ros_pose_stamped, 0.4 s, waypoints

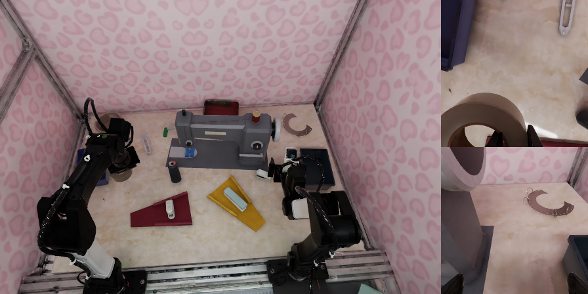R 381 -324 93, 94 -9 -33, -9 -100 2, 92. L 370 272 147, 26 11 -96, 40 -92 0, 22. Camera -137 -36 998, 55 -4 -83, -7 -100 0
right_pose: {position: {x: 0.3812, y: -0.3236, z: 0.0928}, orientation: {x: 0.814, y: -0.033, z: 0.580, w: 0.034}}
right_gripper: {position: 0.0920}
left_pose: {position: {x: 0.3700, y: 0.2719, z: 0.1469}, orientation: {x: -0.969, y: -0.204, z: -0.140, w: 0.027}}
left_gripper: {position: 0.0216}

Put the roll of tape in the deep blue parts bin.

right_pose: {position: {x: 0.3812, y: -0.3236, z: 0.0929}, orientation: {x: 0.813, y: -0.033, z: 0.580, w: 0.034}}
left_pose: {position: {x: 0.4410, y: 0.4172, z: 0.1196}, orientation: {x: -0.882, y: -0.443, z: -0.142, w: 0.069}}
left_gripper: {position: 0.0000}
